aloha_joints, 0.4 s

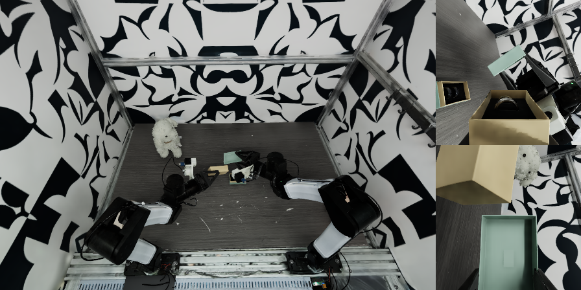R joints 27 97 41 43 -23 -81, 379 -32 166, 61 76 -21, 30 1 95, 50. L joints -25 84 19 61 30 -67, 298 70 162, 56 -82 -10, -24 -27 93, 46. Camera -124 65 886, 63 -1 -78, -1 -100 0
[-0.432, 1.474, 0.339, 1.064, 0.520, -1.167, 0.51, 0.479, 1.692, 0.715, 0.744, -0.405, -1.416, 0.55]

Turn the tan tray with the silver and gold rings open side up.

[-0.314, 1.375, 0.396, 0.760, 0.724, -0.736, 0.49, 0.513, 1.742, 0.966, 0.211, -0.435, -1.246, 0.52]
